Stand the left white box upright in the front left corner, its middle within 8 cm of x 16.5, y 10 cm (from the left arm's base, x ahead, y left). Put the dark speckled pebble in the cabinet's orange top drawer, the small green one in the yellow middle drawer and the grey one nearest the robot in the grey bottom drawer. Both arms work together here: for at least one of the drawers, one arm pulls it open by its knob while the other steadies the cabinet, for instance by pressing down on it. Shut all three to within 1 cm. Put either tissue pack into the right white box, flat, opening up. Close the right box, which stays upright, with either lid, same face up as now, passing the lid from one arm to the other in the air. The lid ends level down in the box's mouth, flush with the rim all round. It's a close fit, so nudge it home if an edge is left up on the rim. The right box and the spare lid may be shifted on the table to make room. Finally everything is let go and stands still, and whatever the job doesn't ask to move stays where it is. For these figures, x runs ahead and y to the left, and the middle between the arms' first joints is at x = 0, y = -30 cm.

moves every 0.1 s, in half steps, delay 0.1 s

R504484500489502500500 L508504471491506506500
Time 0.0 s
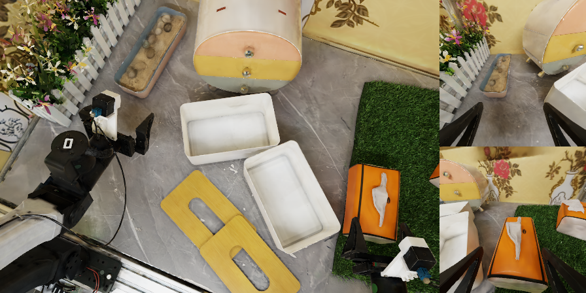C573 R584658261511521597599506488095 L456656323534531589593504463094

R506468500477502503500 L517506441484510509500
R509454501473502502500 L518506428481512512500
R510468498461504505500 L520522416474514515500
R509506490445504509500 L511546411463512521500
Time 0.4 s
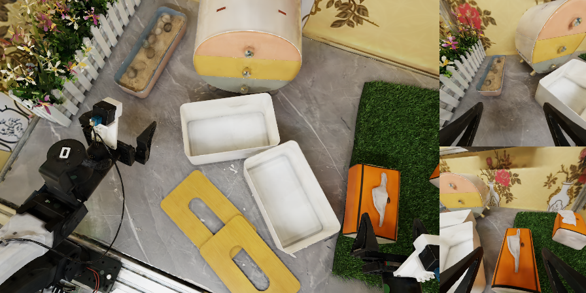C573 R585644263511522597599504488095 L459652314540533586590505456094

R507522486443506508500 L509550416462512524500
R507516486445506507500 L510542418464510523500
R506508489448504506500 L512538417464510523500
R504506490454502504500 L509534425469508519500
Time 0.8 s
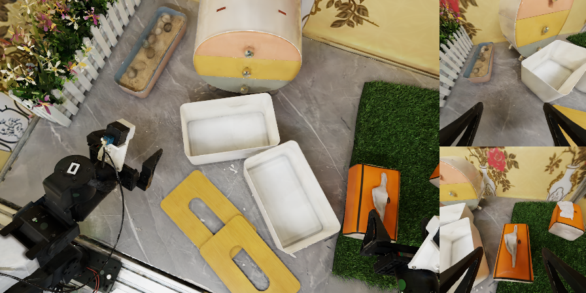C573 R587643263512546588598506484095 L464657300545549575584506446094

R503506490456502503500 L507538428469508519482
R499508492454502504500 L509538427469506519482
R498508496460502503500 L512528439474506517490
R501508497460502501500 L515530442473506518500
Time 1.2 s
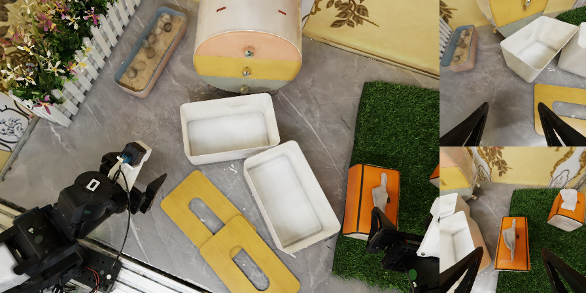C573 R588643264511563577598506481095 L469661288547563562577505437077

R500512496460502501500 L515536442473504518500
R501510497464502502500 L515532451476504516500
R499510498468500500500 L515526453479504513500
R498512496470500501500 L514520464482502509500
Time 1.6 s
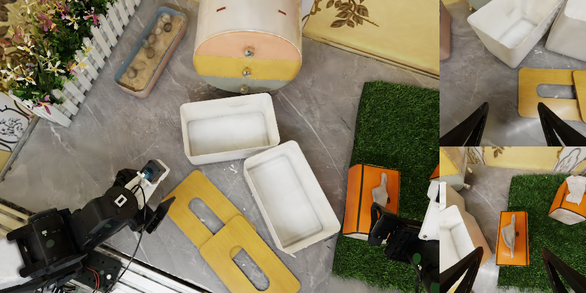C573 R588645265510576564598504479095 L472668279544575550572503431077

R497510499472500501500 L515516468484502509500
R499506498477500501500 L516512470486502508500
R498502496481500501500 L513506478489500505500
R498504501477502501500 L507498486492498501500
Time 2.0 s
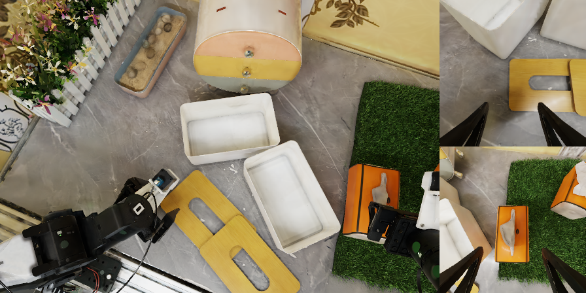C573 R588647265509584554598503479095 L474671274541581543570502429077

R497508503471502503500 L502496495
R499510507468502502500 L503492497
R499512503467502503500 L504492498
R497512497465504504500 L504492498
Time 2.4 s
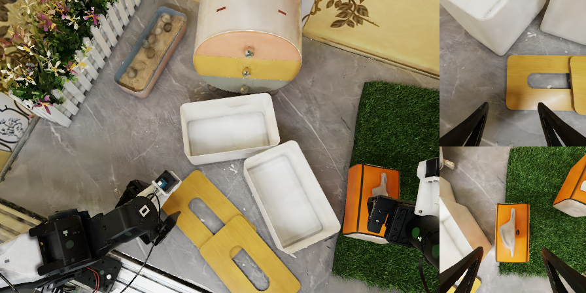C573 R588648268508590542598502478095 L474672274540582542571502429077

R497512497465504504500 L504492498
R497510493473504502500 L504492498
R495506487481502501500 L501496497
R496502484487502501500
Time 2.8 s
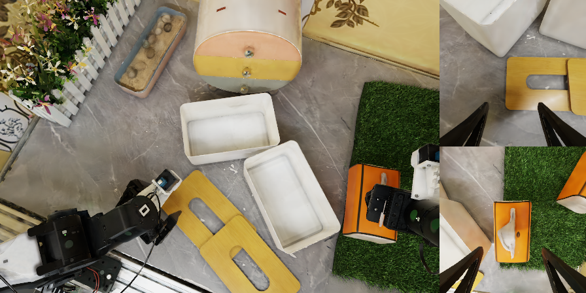C573 R588650269507595530597501477095 L475671274541581542571500430077

R496496491494500500500
R498496496
R498496496
R497496499
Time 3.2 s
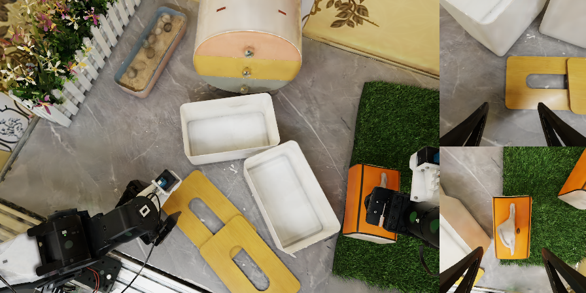C573 R588650268506596528597501477095 L475671273540582541571501430077

hold
hold
hold
hold
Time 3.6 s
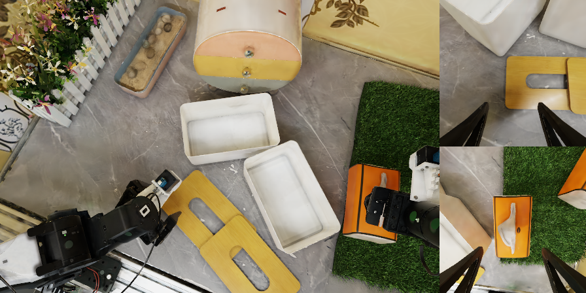C573 R588650268506596528597500477095 L475671273540582541571501430077

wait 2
L522494480497502503500
L544488460494504507500
L549484456494502507500
L544490459493496509500
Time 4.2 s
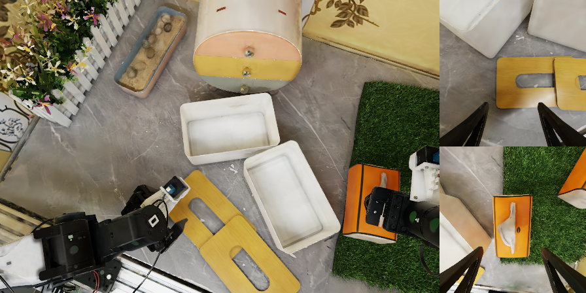C573 R588650268506596528597500477095 L482669267541584536566499425077

L537494459494492511500
L537490463496492510500
L541492462496492510487
L533496465496490512487
